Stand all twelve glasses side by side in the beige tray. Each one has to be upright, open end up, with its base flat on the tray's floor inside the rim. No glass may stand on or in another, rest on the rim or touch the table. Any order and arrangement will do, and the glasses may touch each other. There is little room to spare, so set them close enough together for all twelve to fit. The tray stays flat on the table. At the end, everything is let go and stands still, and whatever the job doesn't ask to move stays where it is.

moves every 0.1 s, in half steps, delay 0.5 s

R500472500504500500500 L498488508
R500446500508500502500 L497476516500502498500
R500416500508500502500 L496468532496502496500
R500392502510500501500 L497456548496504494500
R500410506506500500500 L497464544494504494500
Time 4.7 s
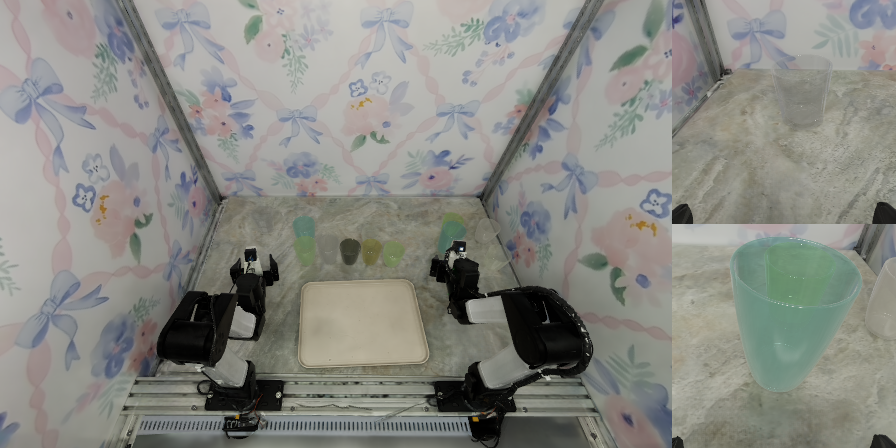C551 R597703379522539589597488481092 L434696374478517596597510520093

R511426513498500502500 L497480544486504493500
R521442517488502505500 L497488546479506491500
R542462530477504509500 L495490558475504491500
R550474541471504512500 L494496562471504490500
R557492545469504514500 L495508558467506490500
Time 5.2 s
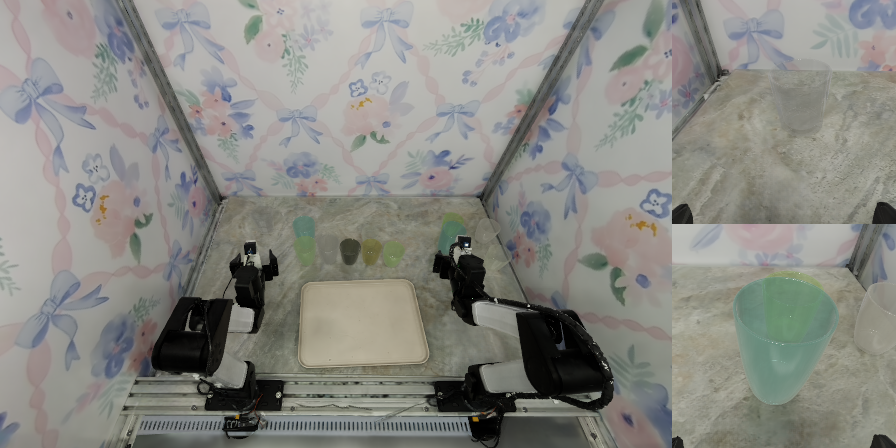C551 R597693378522535591597489481092 L434693378479520596598510519093

R555512543465502516500 L495520554463506490500
R550518541465502518500 L495518552463506490500
R553508543469502520500 L495508552465504490500
R553502545471504520500 L495498552469504490500
R553502543471504520500 L493496551469504490500
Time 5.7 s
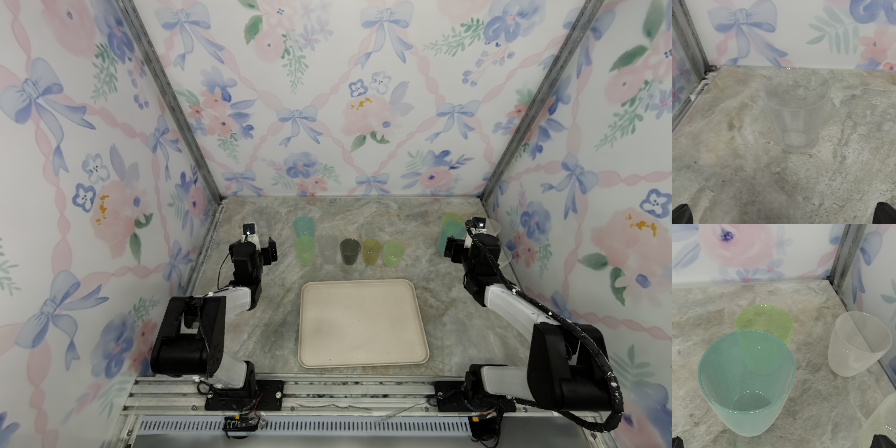C551 R606682384526543586597490476092 L433690389482532593598509516093

R552504541471504520500 L493498551469504490500
R552504539469504520500 L493500549467504490500
R554506537469506520500 L495500548467504490500
R550508533471506520500 L494500542469504490500
R529510518477504515500 L495502524475502491500
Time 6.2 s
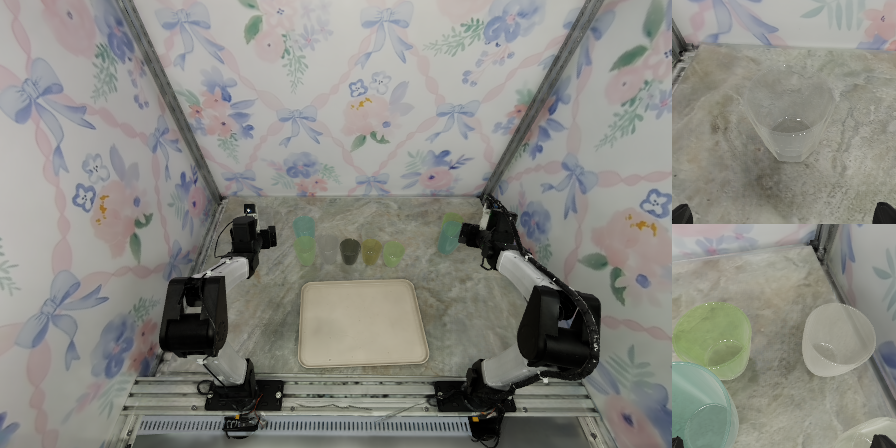C551 R619685394526562574596493472092 L431691401487550585599507511093

R523514511479502515500 L495502516477500491500
R517514509481502513500 L495502514480500493500
R523508515483502513500 L495494522484500493500
R521506511485502511500 L493492518486500495500
R512504503489502511500 L495494510488500495500
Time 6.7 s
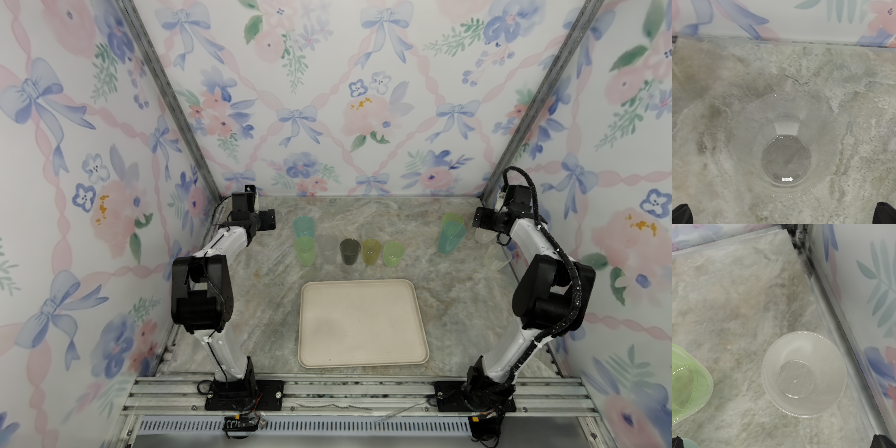C551 R633685404524575562595497468092 L430689413492564576600504508093

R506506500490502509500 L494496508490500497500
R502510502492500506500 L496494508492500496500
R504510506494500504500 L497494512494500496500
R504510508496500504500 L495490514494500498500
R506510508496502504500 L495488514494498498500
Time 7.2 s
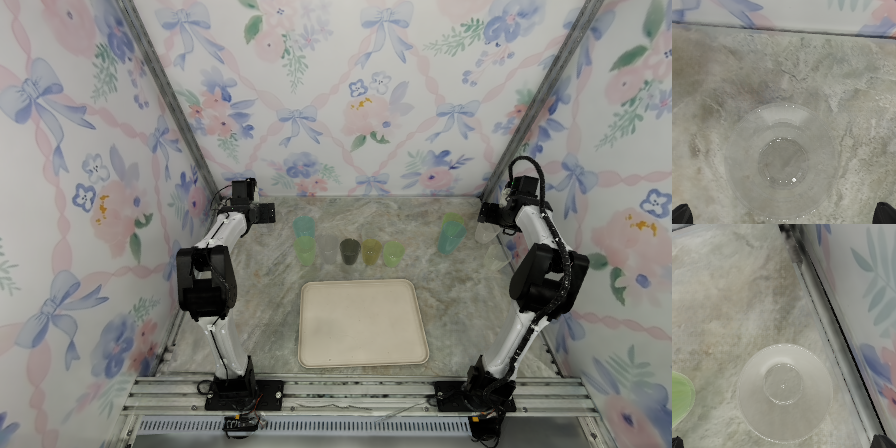C551 R638688408521582553594499466092 L430689417494572569600502507093

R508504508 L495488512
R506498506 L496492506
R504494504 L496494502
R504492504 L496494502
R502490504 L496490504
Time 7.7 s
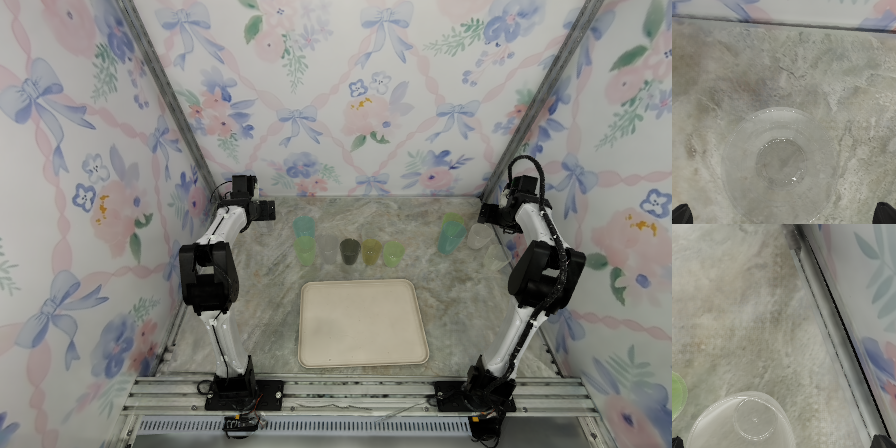C551 R639691408519585549594499465092 L430690419495575566600501506093

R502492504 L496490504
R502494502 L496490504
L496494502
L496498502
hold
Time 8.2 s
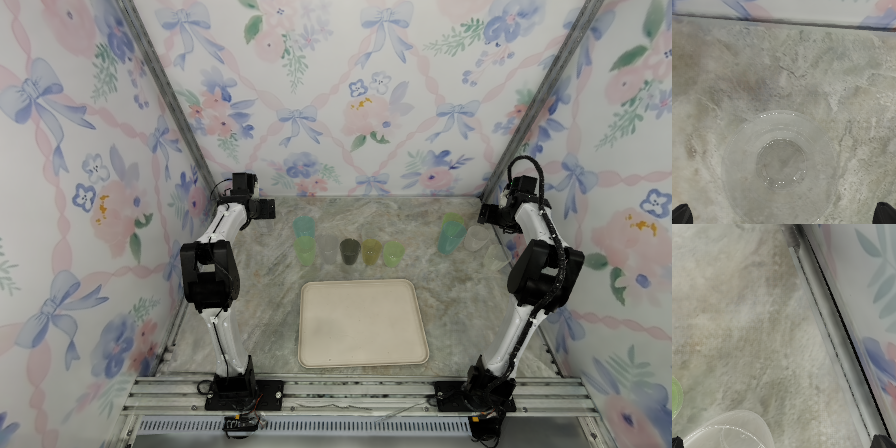C551 R640692409519585548594499465092 L430690420495577564600501506093

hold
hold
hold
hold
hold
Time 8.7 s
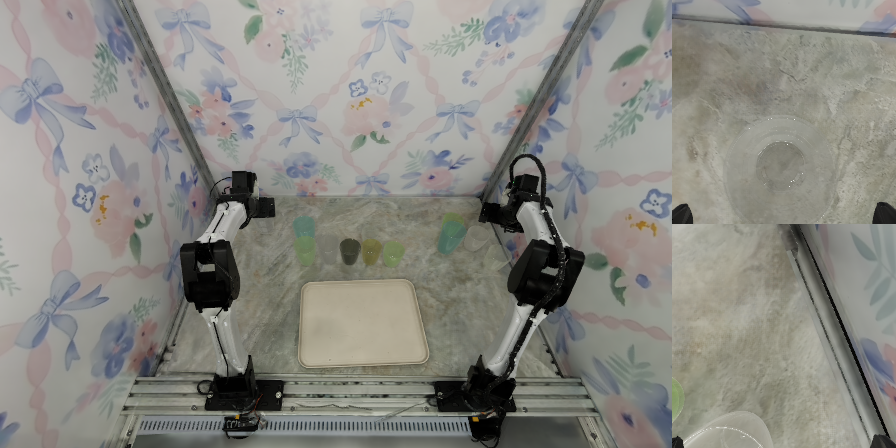C551 R640691409519586548593500464092 L430688420495576564600500507093

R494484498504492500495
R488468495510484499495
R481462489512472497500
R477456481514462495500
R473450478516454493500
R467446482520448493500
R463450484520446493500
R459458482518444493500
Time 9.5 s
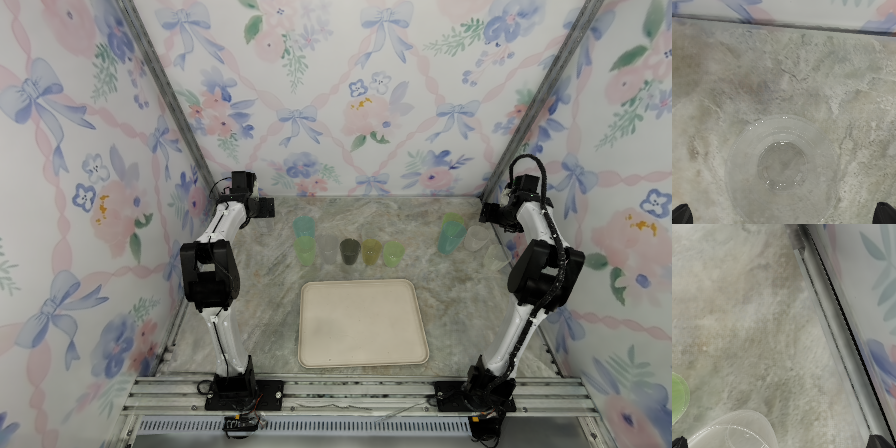C551 R639691409516586549594502467088 L430689420495577564600500507093

R457464482516442493500
R457464479516442493500
R457464477516442493500
R454466471514444495500
R450470467514442497500
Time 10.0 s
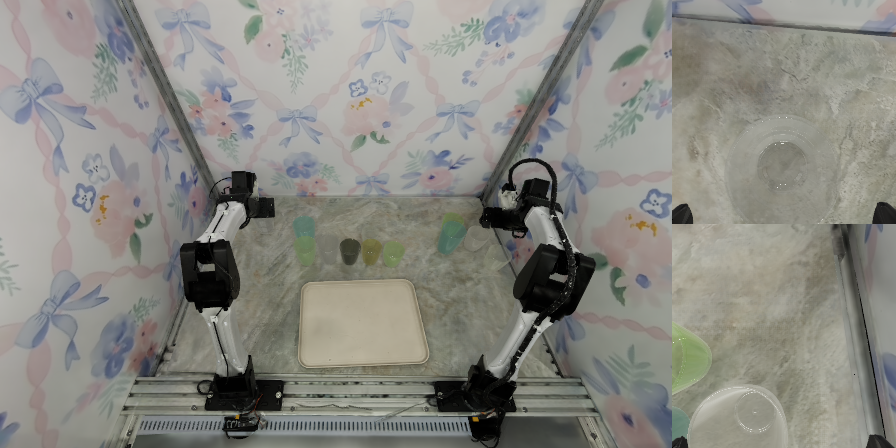C551 R636688405502583556600503491088 L430689420495577564600500507093

R448474465512442497500
R450480465510444499500
R452482467508450500500
R458482470508456500500
R463484478506464500500
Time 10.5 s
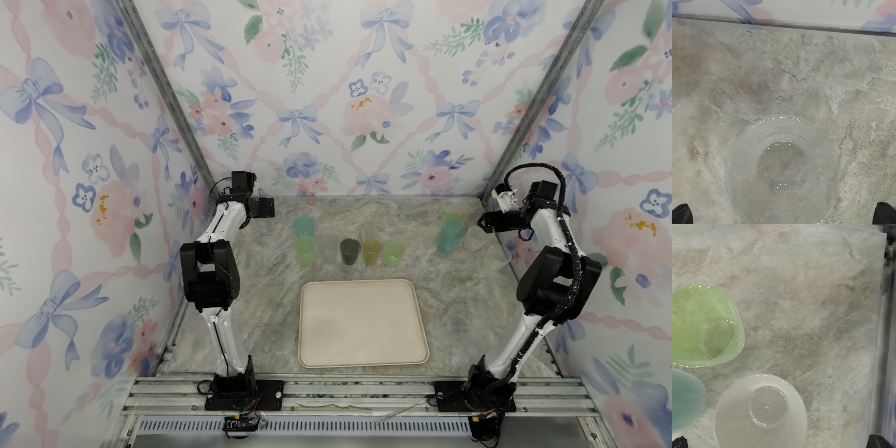C551 R631685404486579559598500522088 L430689420495577564600500507093

R467488482504472500500
R471494484502476502500
R471502484500478502500
R475502487500482504500
R479502489500488504500
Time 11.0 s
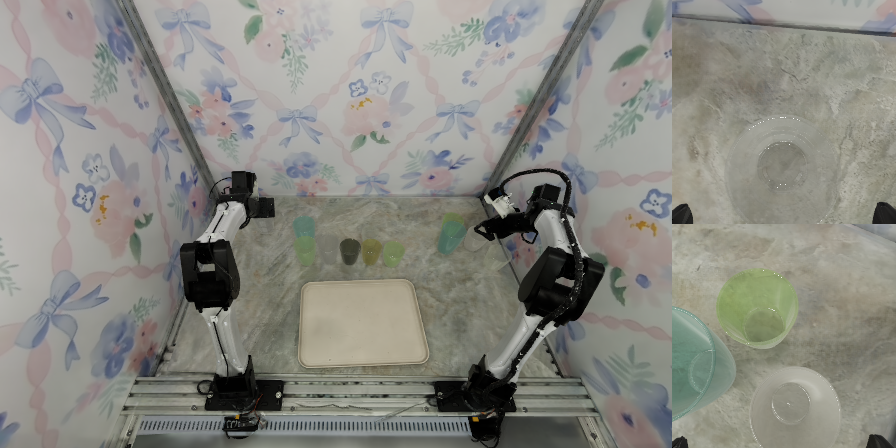C551 R625685400471578556588498548088 L430689420495577564600500507093

R481502491498490504500
R482502493498492504500
R484502493498494506500
R484502493498494506500
R486504493498494504500
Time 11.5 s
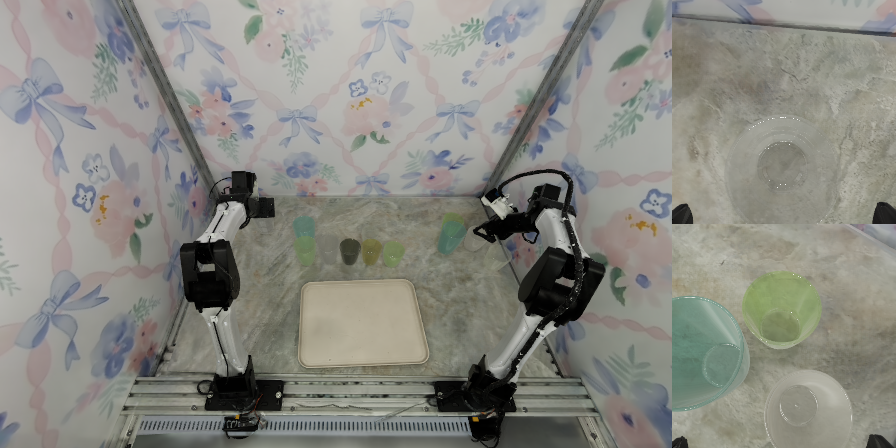C551 R623684398467577554582496557088 L430689420495577564600500507093

R490504495
R494504496
R498504498
hold
hold
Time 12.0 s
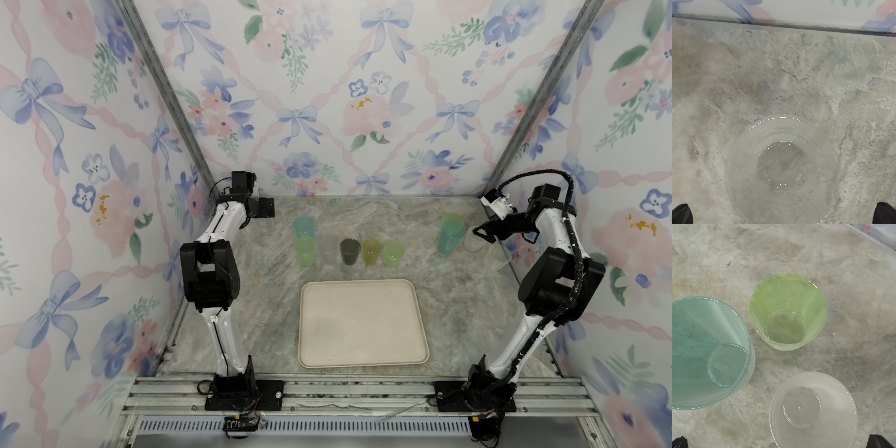C551 R622684398465577553581497558088 L430689420495577564600500507093

hold
hold
hold
R514504527510502495500 L499490524510502501500
R525508555519502491500 L497480550522502501500
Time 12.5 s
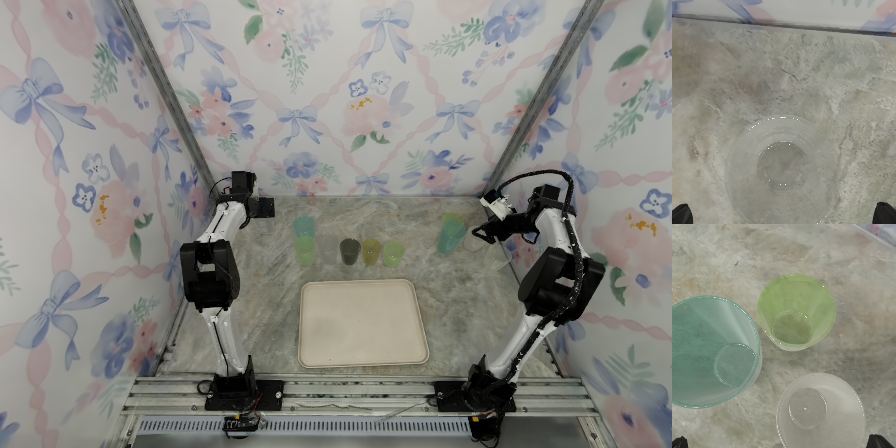C551 R621684397463577552580498560088 L430689420495577564600500507093

R537508578529502486500 L496474568530500502500
R530530568519502491500 L495508558518500501500
R523546553510502495500 L498542540504502500500
R514536535504502498500 L499548522
R507546520496502502500 L500564506490502499500
R503552510492502504500 L502572496486502499500
R500562506488502507500 L504584492482502499500
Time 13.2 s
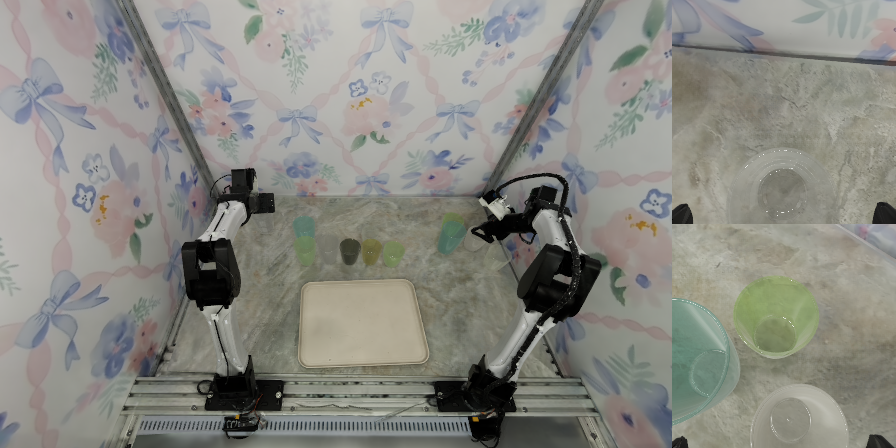C551 R624688403465575556580493559088 L429686427495570571600500507093

R500546506492502504500 L503570490484502499500
R500520506 L503550490488502499500
R502496508 L504526492494502498500
R502488508 L504516492
R502488508 L504516492
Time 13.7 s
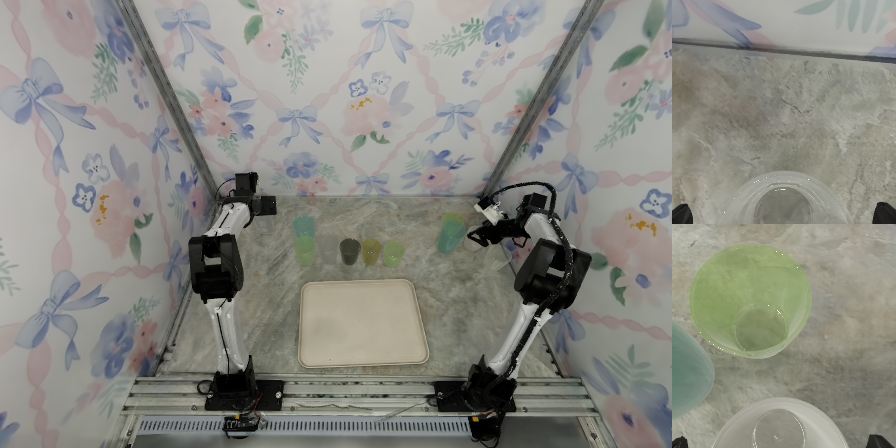C551 R626701406463577553580498560088 L429696430495573569600500507093

R502488508 L504516492
R502488508 L504516492
R500490506 L502516492
R500492504502500500476 L502516492496500500482
R500492502502500500476 L500510494496500500482
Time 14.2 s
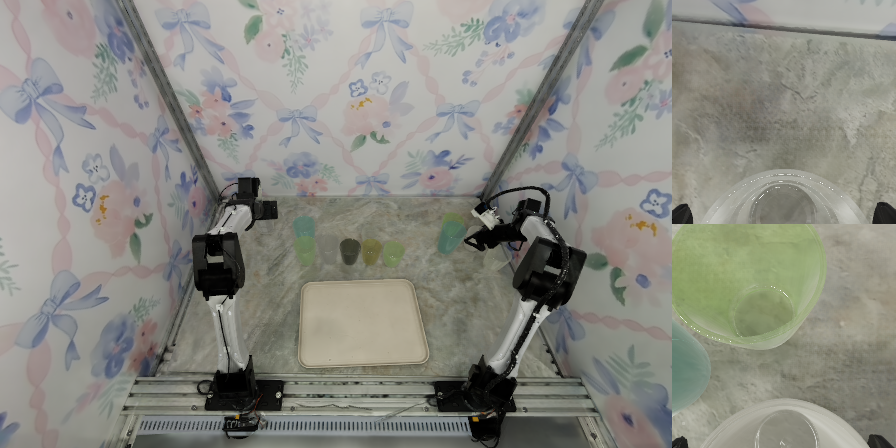C551 R625707405462578549580502560088 L429701430495575566600500507093

R500472502502500498460 L500488498500500502460
R498452502504500498460 L500472498500500502460
R498408500506500498460 L500432496502500502460
R498372496506498498460 L500392496504500502460
R496354492502498498490 L504358492506500502490
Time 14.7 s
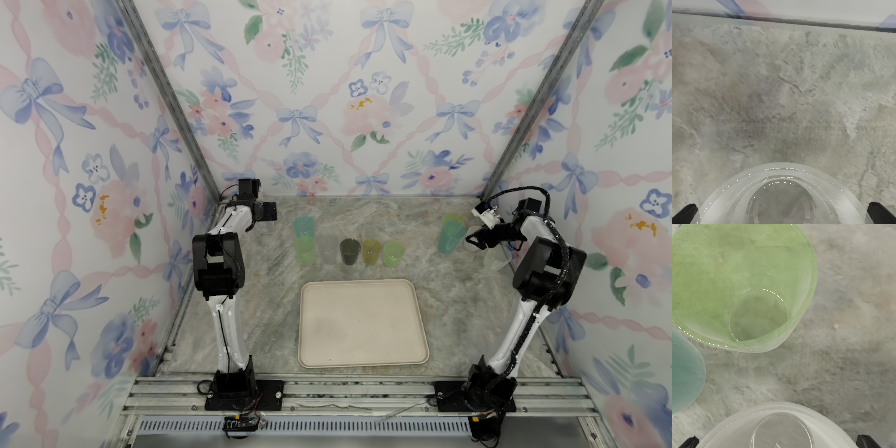C551 R626707406462578550581501559074 L429703429496576565600500507084

R493352486498498500490 L508332492512502501490
R489402477494498502490 L507358490512502501490
R484426469488498505490 L520370473512506501490
R482442465482498507490 L532376460512510499490
R472432462488496505490 L537384454512514499490
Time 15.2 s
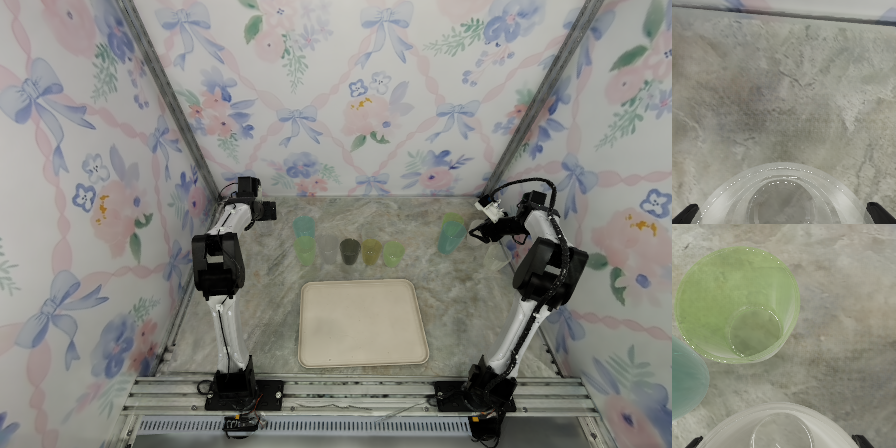C551 R627697408463577552581499559071 L429700428496578562600500506083

R461442454492494502490 L539392450512514499490
R455470447488494505490 L541412451510514499490
R444476437492492502490 L545428445508516500490
R438476430498490500490 L547436439508518500490
R434486426502490500490 L548438431510518499490
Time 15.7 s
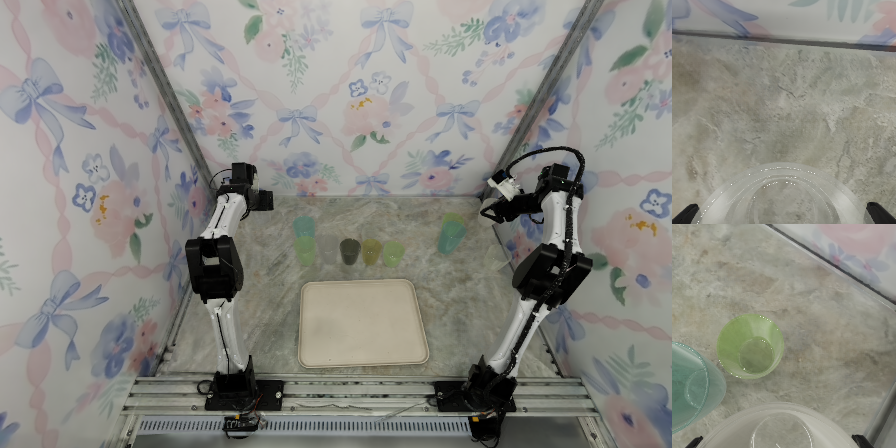C551 R627671409465575556581494559071 L430685426497577563600500505083

R436492438508488498490 L550432431512520501490
R441502445510488497490 L552430435516520501490
R443510449510488497490 L553434439518520501490
R443512449510488497490 L551442439516520499490
R441510449510488497490 L549446441516520499490
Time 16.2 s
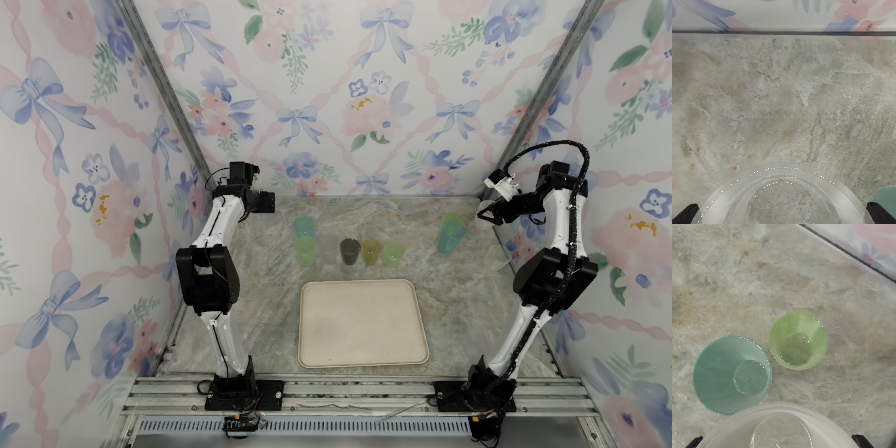C551 R617667398460577549579501562071 L436679416503578563600499497083

R441510449510488497490 L549448443518520499490
R441512447508488498490 L551450443518520499490
R443516445508490498490 L551450443518520499490
R445518445506492498490 L551450443518520497490
R445518445506492498490 L549454443518520497490
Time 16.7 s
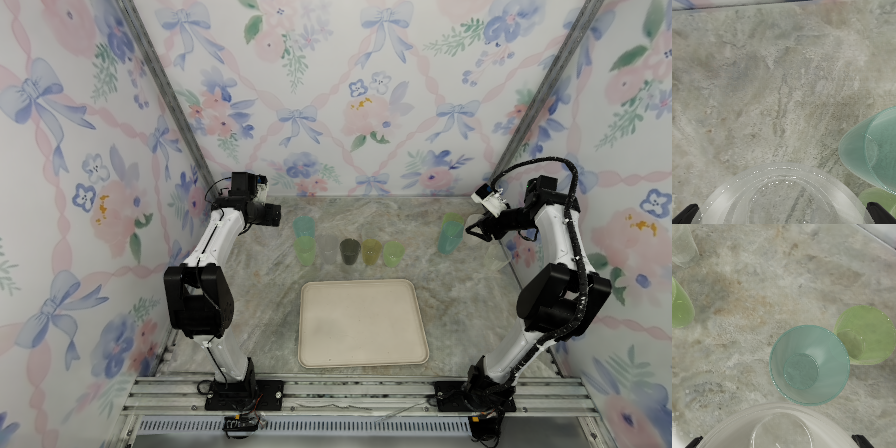C551 R605670385457577547575501566071 L444676401510578561599499486083

R447518447504492498490 L549458441516520497490
R449522447504494498490 L551458441516520497490
R449526445502494498490 L551460441514520497490
R451528445 L549462439514520497490
R453528445502496496490 L547466439514520497490
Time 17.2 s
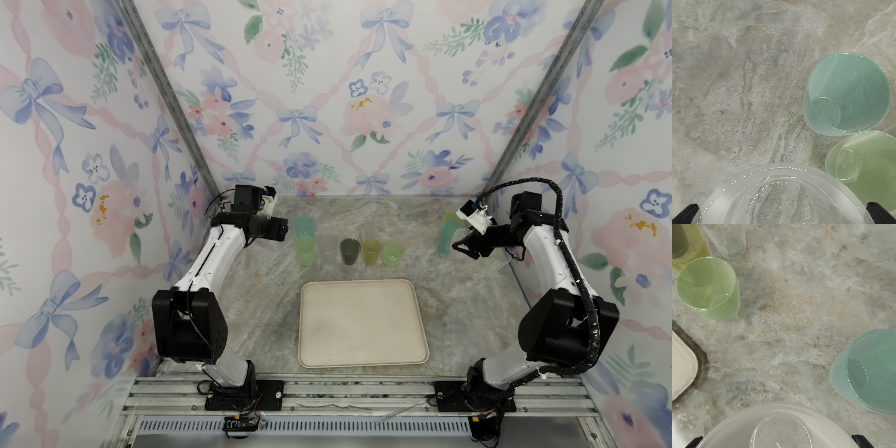C551 R592673374454576546569499572071 L452675388517578561597499475083

R455530447502496496490 L546470435512520497490
R455530449 L546472433510520497490
R455532449500498496490 L546474433510520497490
R455532449500498496490 L544476431508518498490
R457530450502500496490 L542480431506516498490
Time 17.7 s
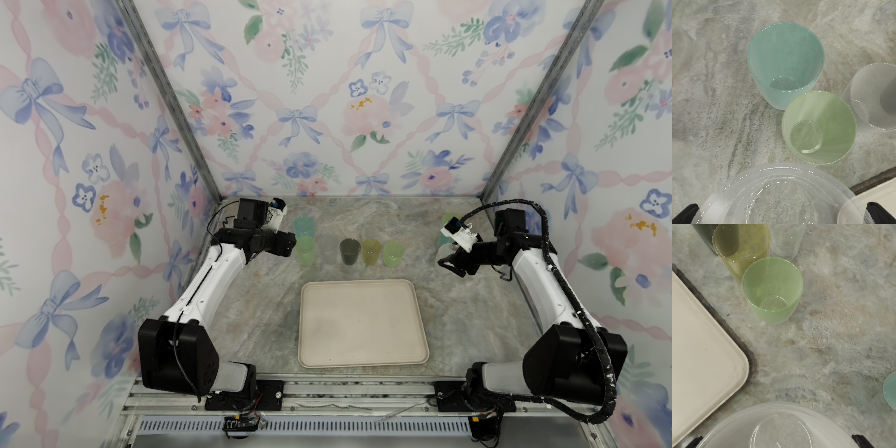C551 R579676362449575543564498577071 L460674375525576560593499464083

R455532453502500496490 L538482432506516500490
R455530455502500496490 L534486434506514500490
R457530456 L530488434506512502490
R457530458502504496490 L530492436506510500490
R457530458502504496490 L530494436506510498490
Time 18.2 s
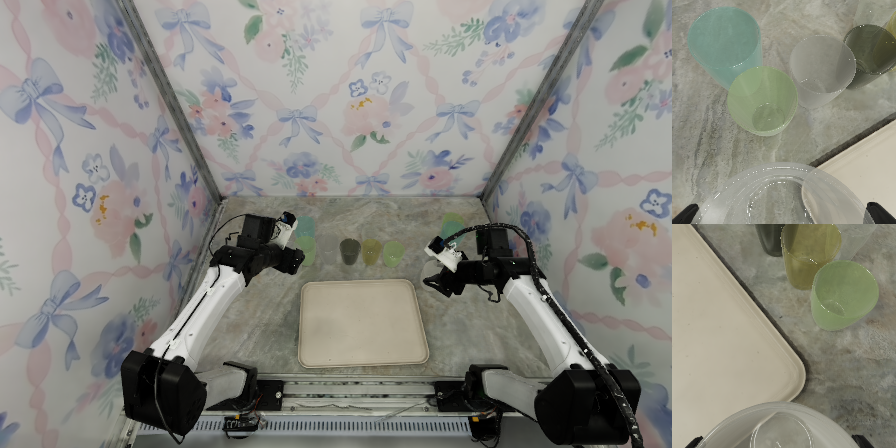C551 R566680349445574540558498582071 L468673363532574559588500452083

R458530462502504498490 L530502438504508498490
R458530464502506498490 L531504440504508498490
R458528466504508498490 L529512444504508496490
R456524469504508498490 L527518448504508496490
R454522471506508500490 L526526458506504496490
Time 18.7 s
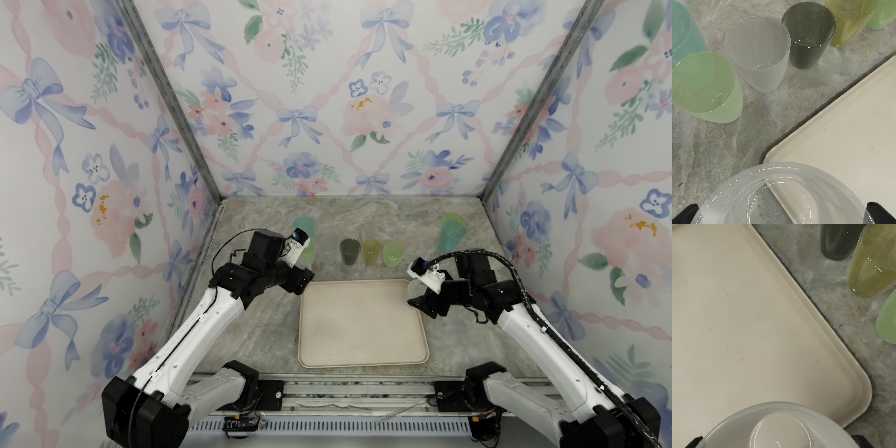C551 R553684336442573535551499586071 L476674349539573555581501441083

R452522473506510500490 L526528468508504494490
R452526475506510500490 L521532485510500491490
R453526479506512502490 L516532499512496491490
R470522500508514502490 L515512509513496489490
R476530507506516500490 L515508515513496489490
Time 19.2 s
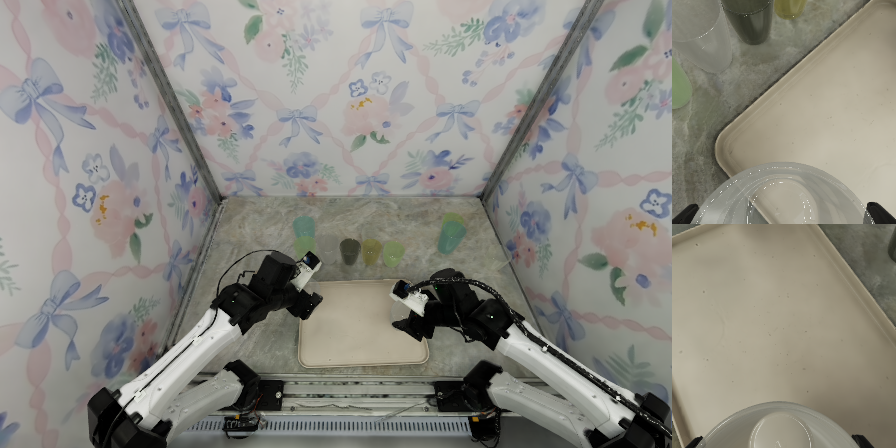C551 R541688323439574529544501590071 L483680336544575549574501432083

R479532511508514500490 L513504519513496489490
R478536505508512498490 L513508517512496491490
R480530505508510498490 L511506515510496491490
R489522515508510502490 L511502515508496492490
R493518522508510504490 L511500515508496492490
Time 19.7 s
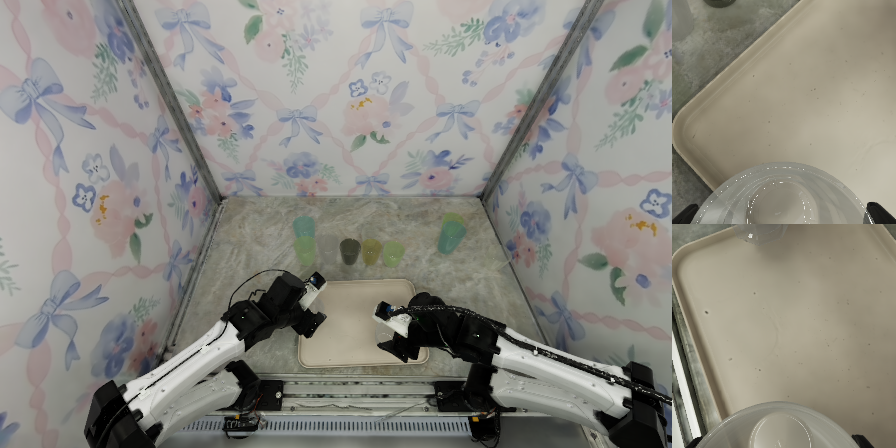C551 R532693312438575525539502592071 L485693330545577546571501430083

R497520522508510502490 L511498513506496494490
R499520520508508502490 L511498511506498494490
R499520520508508502490 L511498511506498494490
R501520520508508502490 L511500511506498494490
R499518520508508502490 L511498509506498494490
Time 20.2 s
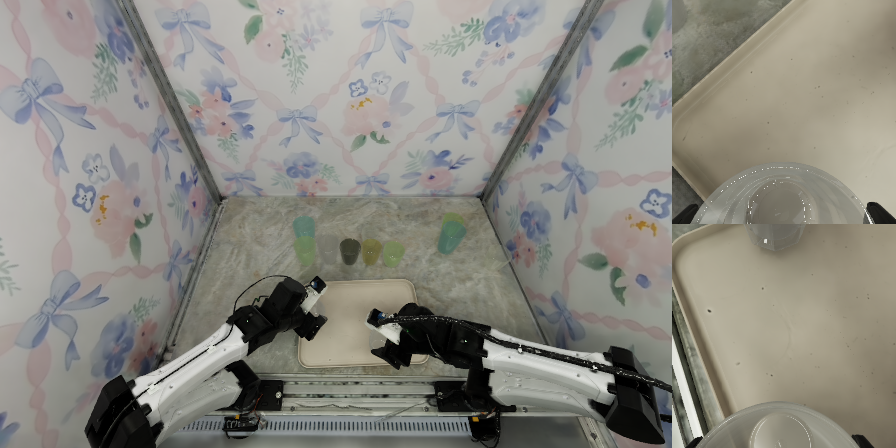C551 R528698309440576524540502592071 L486699331545576547571501430083

R499514520508508502490 L509492510506498494490
R501508520508508502490 L509488510506498494490
R501506520508508500490 L506488508504498496490
R503506518508508500490 L506488506504498496490
R503506518508506500490 L506488506504498496490
